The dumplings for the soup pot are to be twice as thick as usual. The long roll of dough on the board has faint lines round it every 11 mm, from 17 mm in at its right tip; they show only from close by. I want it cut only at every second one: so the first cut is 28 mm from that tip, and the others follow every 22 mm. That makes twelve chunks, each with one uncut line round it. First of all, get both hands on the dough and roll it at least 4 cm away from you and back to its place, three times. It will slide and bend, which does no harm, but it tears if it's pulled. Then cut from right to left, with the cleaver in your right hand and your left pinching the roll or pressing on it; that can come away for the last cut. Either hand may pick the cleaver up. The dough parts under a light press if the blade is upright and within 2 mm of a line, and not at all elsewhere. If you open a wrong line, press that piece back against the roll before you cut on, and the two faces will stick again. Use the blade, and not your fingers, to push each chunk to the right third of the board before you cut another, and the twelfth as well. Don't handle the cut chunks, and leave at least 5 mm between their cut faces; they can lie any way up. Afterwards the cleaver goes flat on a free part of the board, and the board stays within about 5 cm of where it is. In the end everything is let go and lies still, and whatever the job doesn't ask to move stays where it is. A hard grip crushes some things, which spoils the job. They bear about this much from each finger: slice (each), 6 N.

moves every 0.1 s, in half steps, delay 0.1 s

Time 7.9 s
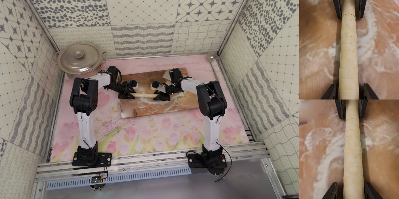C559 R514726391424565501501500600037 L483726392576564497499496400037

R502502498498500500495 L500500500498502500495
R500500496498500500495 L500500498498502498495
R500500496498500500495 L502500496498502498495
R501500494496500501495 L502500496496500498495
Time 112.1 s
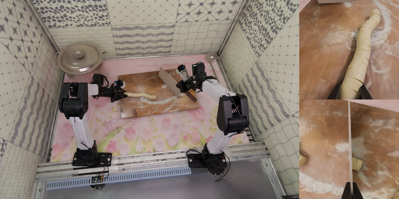C559 R548709402456576547583515554003 L470725394585548522528494404026

R587496549514574471498
R595496544511566473498
R602498541511558475498
R598498538511550473498
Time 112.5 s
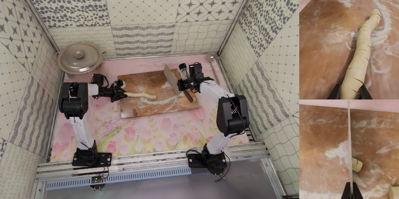C559 R549709404466577554591514539003 L470725394585548522528494404026

R601498534509544473498
R603496535510540471498
R605496533510538471498
R605496533509536473498
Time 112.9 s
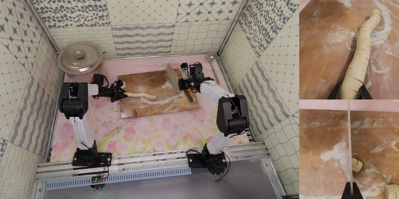C559 R551709405468577556593513535003 L470725394585548522528494404026

R603496531509534473498
R597498530509532473498
R589496527509532473498
R583496526509530473498
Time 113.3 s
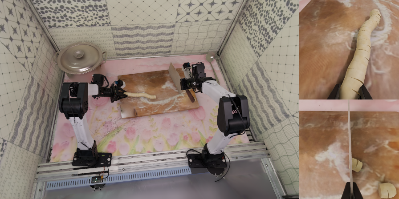C559 R554709406469577557594513532003 L470725394585548522528494404026

R581496526507528473498
R579496526507528473498
R579496526507528473498
R579496526507528473498
R579496526507528473498
R579496526507528473498
R579496526507528473498
R576496523507528473498
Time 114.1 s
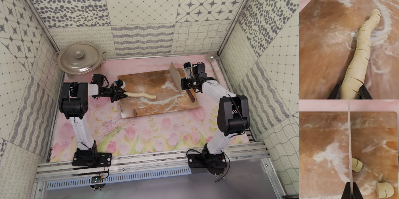C559 R556709407471577557594513531003 L470725394585548522528494404026

R568496522507526473498
R548498516507520479498
R527498509504512482498
R515498506503508488498
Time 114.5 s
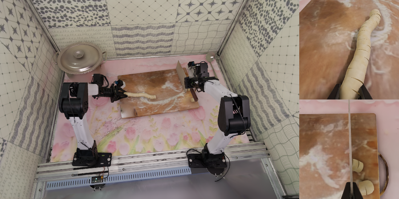C559 R563709409481577561597505524003 L470725394585548522528494404026

R513498506503508490498
R508498503503506492498
R504500502503504494498
hold
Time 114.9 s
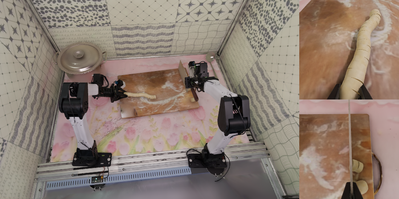C559 R565709409487577562598500520003 L470725394585548522528494404026

hold
R496500500
R496498500
R496500500
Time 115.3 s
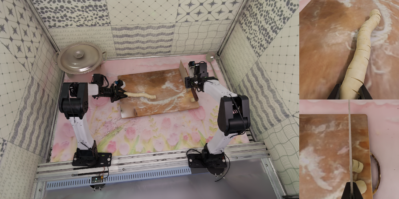C559 R565709410488577562598499520003 L470725394585548522528494404026

R494500499
R492500499
R492500499
R478494495
R465486492500500504498
R442476481500506504498
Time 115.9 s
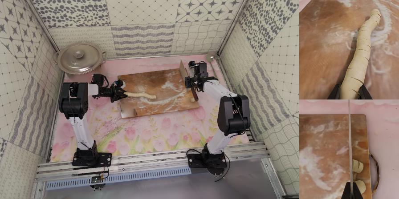C559 R565709410490577563598497519003 L470725394585548522528494404026

R425466471499510506498
R418460466499508510498
R405450456500508516498
R395442451500508520498
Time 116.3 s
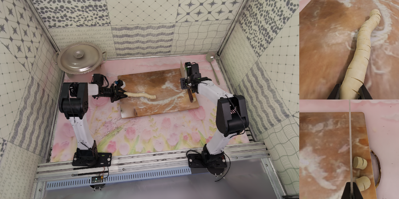C559 R559709406503578563599489510003 L470725394585548522528494404026

R387432450501510522498
R405432466505506523498
R409428471509508523498
R408424475511512524498
